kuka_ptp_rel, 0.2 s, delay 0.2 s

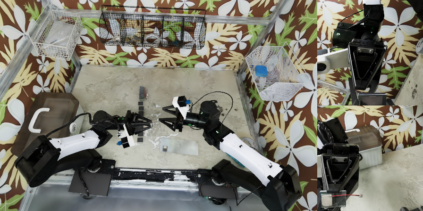R joints 39 56 35 14 -41 4, 179 -14 288, 15 98 -11, 97 -17 -16, 54. L joints -36 59 13 64 53 61, 138 43 274, 0 -99 17, -27 -16 -95, 22. Camera -169 -16 926, 52 3 -85, 9 -100 2

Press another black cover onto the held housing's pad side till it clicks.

R: PTP_REL {A1 -1.24, A2 8.91, A3 8.98, A4 -11.57, A5 7.14, A6 -15.43}
R: GRIP(54.4)
L: GRIP(9.0)
